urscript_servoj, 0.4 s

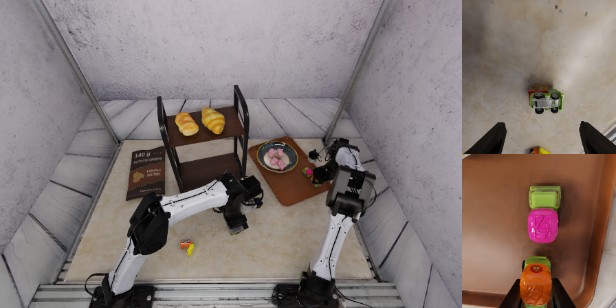R joints -22 133 108 -61 -12 -45, 449 -452 40, 17 16 -97, 40 -91 -8, 27. L joints -58 128 110 -72 1 9, 235 -62 83, 1 -1 -100, -91 -41 0, 75. Camera -130 -59 886, 66 0 -75, -1 -100 -1
servoj([-0.3780, 2.3168, 1.8896, -1.0568, -0.2134, -0.7886]) # right
rq_move(177) # right
servoj([-1.0078, 2.2259, 1.9261, -1.2627, 0.0100, 0.1495]) # left
rq_move(36) # left

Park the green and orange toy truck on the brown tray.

servoj([-0.3810, 2.3188, 1.8614, -1.0195, -0.2459, -0.7885]) # right
rq_move(209) # right
rq_move(39) # left
